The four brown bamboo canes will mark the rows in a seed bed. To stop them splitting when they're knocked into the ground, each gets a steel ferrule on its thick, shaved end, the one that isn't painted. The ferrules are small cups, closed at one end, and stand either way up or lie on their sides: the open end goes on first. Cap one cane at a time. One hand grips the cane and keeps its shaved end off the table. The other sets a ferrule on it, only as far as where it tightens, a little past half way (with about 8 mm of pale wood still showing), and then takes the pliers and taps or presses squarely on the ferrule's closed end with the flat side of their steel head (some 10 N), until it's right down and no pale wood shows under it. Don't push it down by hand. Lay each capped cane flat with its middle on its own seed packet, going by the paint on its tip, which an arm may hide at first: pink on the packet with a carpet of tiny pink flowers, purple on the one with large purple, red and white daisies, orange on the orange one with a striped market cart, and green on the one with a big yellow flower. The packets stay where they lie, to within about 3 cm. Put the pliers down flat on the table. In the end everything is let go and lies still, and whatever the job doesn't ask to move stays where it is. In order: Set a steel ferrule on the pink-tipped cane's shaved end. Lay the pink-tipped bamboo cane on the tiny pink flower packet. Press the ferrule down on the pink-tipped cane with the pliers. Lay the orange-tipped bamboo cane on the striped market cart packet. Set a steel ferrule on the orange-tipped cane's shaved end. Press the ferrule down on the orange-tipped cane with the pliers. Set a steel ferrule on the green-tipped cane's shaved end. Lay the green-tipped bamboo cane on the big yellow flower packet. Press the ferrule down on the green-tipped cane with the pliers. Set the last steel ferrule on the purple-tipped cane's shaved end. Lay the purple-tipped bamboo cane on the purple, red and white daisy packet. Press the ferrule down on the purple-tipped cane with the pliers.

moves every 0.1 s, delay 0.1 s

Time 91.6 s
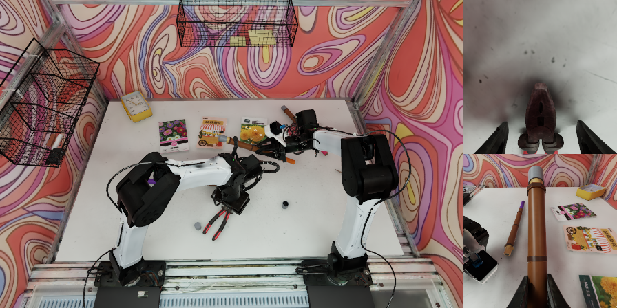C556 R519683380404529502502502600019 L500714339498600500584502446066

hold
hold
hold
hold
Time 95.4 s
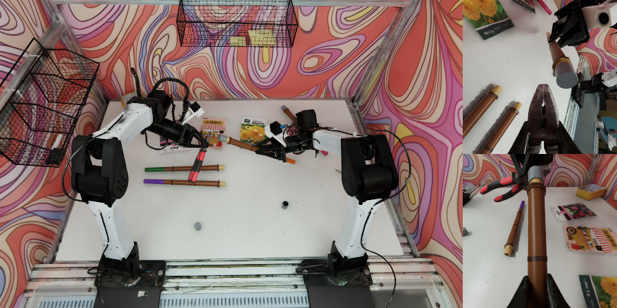C556 R519683380404529502502502600019 L482672375584554493543426448025

L520480501502501489490
L519482501501501490490
L519484500500501491490
L516481500501501491490
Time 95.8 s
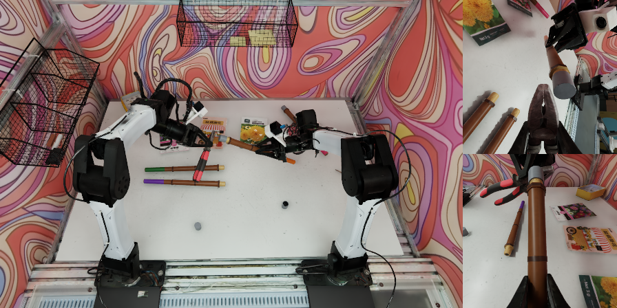C556 R519683380404529502502502600019 L486672376585553493542426448025

L513481500501501491490
L510482499500501491490
L509481499500501491490
L509481498500502491490
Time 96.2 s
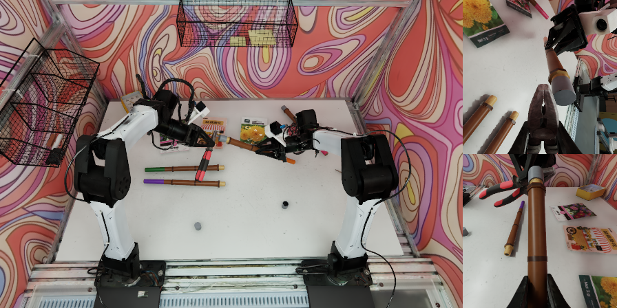C556 R519683380404529502502502600019 L487672376585552493542426447025

L509481498500502491490
L508482498501502492490
L507484498501501494490
L505487499501501496490
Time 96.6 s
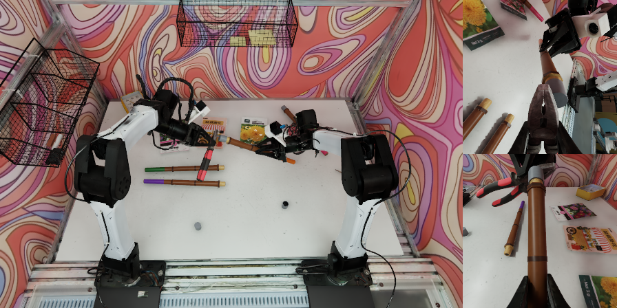C556 R519683380404529502502502600019 L488670376587548492537423448025

L502490500502501497490
L501492500
L499493501
L499495501
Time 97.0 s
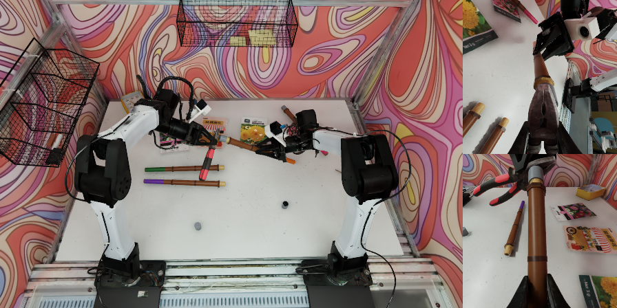C556 R519683380404529502502502600019 L489669376589545491535422448025

L499496501
L499497500
L499498499
L499498499
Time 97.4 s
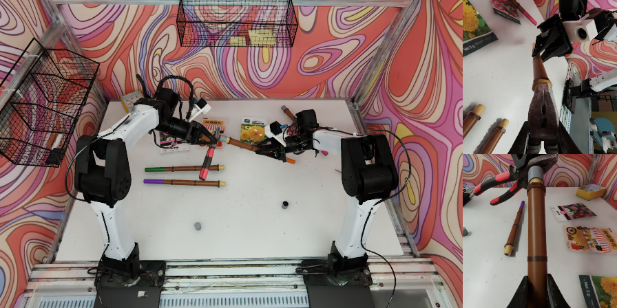C556 R519683380404529502502502600019 L489668376589545492535423447025

L499498500
hold
hold
hold
hold
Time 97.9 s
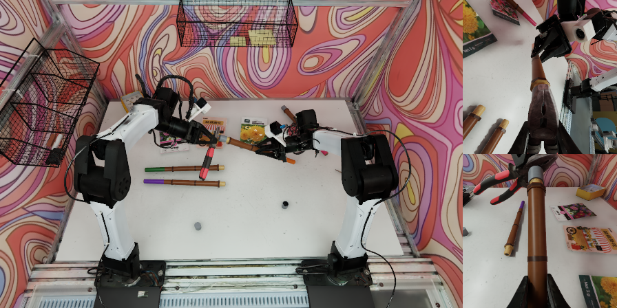C556 R519683380404529502502502600019 L489667376589545492534423446025

L500502499
L501502497499499501490
L502503497
L503505497
L504509498
L505512498497499502490
